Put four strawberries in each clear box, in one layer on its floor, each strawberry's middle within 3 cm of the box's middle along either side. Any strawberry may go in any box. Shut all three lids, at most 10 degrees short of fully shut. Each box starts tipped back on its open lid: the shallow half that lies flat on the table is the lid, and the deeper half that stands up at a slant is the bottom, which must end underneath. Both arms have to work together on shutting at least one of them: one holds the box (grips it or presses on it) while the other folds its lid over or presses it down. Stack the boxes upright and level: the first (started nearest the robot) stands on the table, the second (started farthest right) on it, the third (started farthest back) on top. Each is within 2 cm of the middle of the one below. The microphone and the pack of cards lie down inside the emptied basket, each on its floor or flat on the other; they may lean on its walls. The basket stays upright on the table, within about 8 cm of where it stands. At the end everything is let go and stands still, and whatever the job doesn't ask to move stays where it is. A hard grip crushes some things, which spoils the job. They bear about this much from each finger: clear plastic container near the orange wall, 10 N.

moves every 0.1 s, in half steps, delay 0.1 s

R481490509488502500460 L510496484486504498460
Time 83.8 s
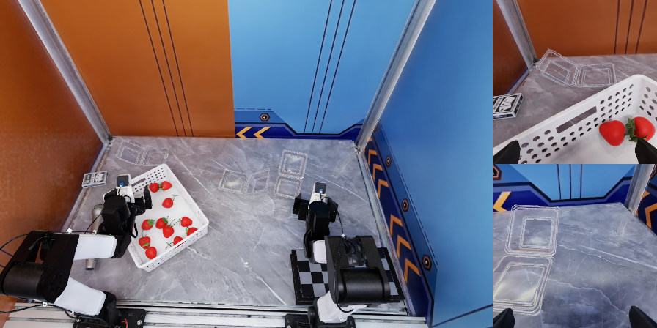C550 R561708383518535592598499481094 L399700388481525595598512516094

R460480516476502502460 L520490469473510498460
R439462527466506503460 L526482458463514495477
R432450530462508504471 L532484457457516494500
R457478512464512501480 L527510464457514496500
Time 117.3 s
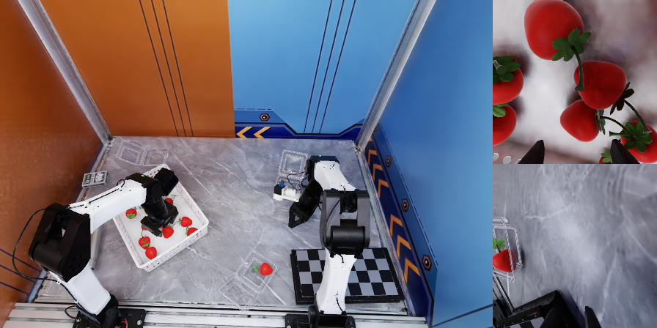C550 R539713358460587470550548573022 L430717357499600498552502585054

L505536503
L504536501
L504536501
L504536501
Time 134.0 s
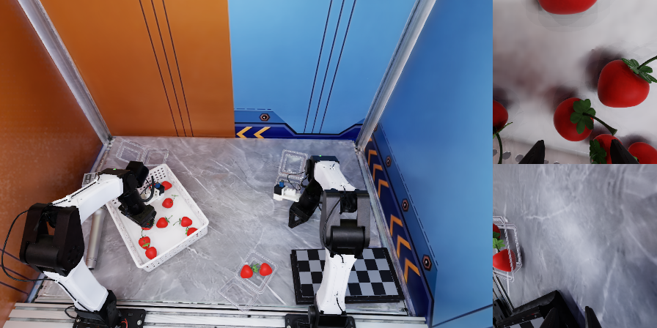C550 R539713358460587470550548573022 L411718364500600499585499447053

L501538504
L501538504
L501538504
L500540502
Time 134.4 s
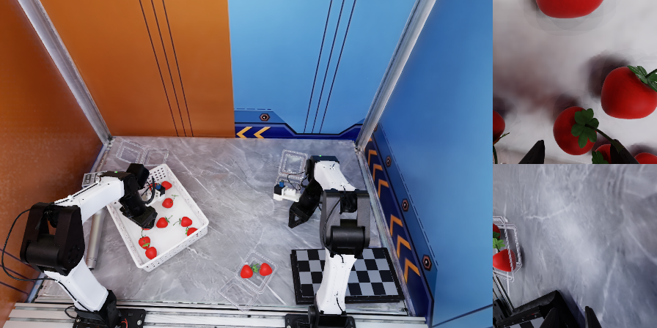C550 R539713358460587470550548573022 L411720364500600500585500447053

L500538500
L500532500
L500524500
L500522500
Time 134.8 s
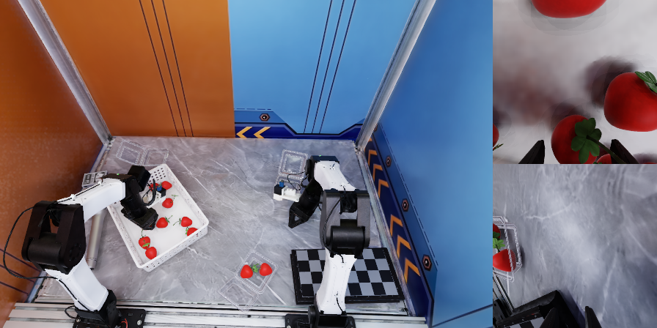C550 R539713358460587470550548573022 L411723364500600500585500447053

L500520498
L499518496
L500510498
hold
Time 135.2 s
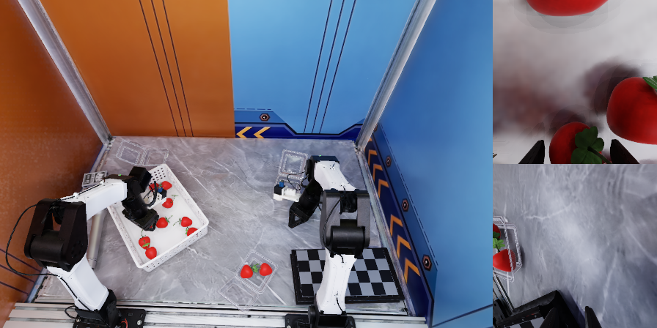C550 R539713358460587470550548573022 L411725364500600499585499447053

hold
hold
hold
L500500500500500500475
L500500500500500500475
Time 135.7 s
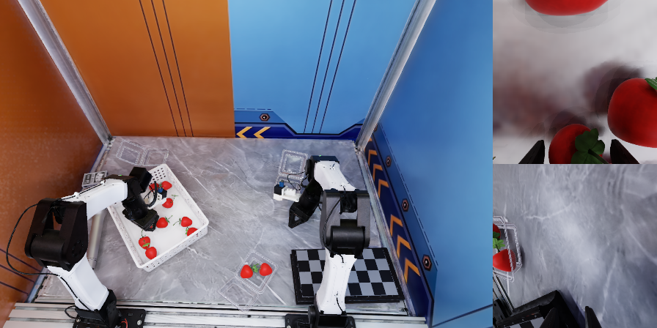C550 R539713358460587470550548573022 L411725364500600499585499447048

L500500500500500500486
L500500500500500500494
L500500500500500500494
L500500500500500500494
L500482500500500500504
L500462500
L500436500500504500500
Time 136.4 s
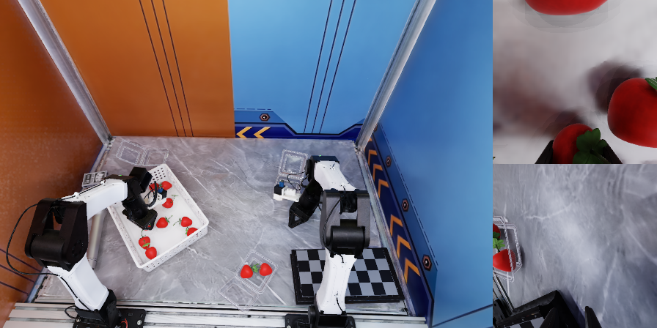C550 R539713358460587470550548573022 L411725364500600498585499447034

L500412502502508500500
L500382500504514499500
L501358494504518499500
L527358478504526499500
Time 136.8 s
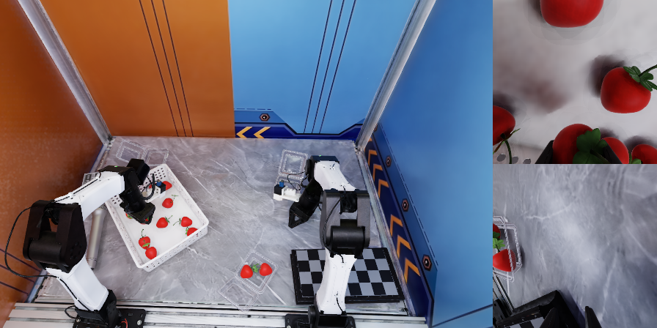C550 R539713358460587470550548573022 L411714366500600499583500444034

L553370462504530499500
L574416443500530500500
L584452441498528498500
L581474446498522498500
